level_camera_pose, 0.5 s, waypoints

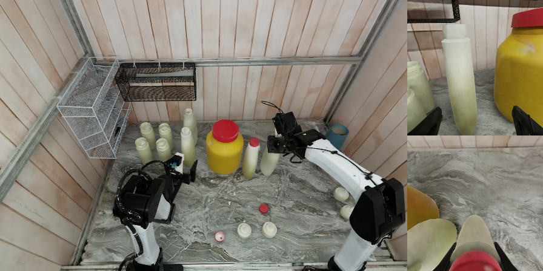R 267 716 568, -2 80 60, 100 1 1, 42. L -97 775 544, 35 -1 94, 94 4 -35, 85. Camera 911, -2 75 66, 100 3 0
R567679392498580560600501501042 L476694386535499594594504465085

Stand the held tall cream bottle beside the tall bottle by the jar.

R567676394499575566600504498000 L472700387527506596596501473083
